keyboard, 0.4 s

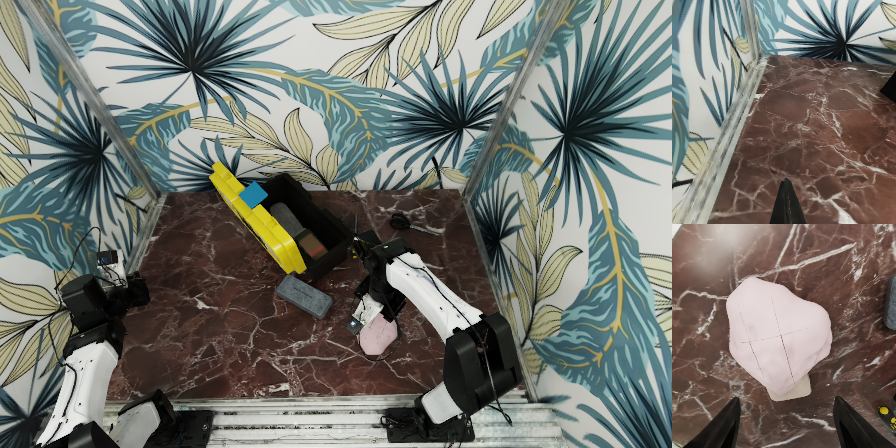R 108 796 329, 0 100 -2, -76 2 65, 67. L -498 744 392, -15 48 86, 98 0 18, 0. Camera 925, 0 80 60, 100 0 0

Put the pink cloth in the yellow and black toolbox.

R> d1 f1 s1 q1 x1
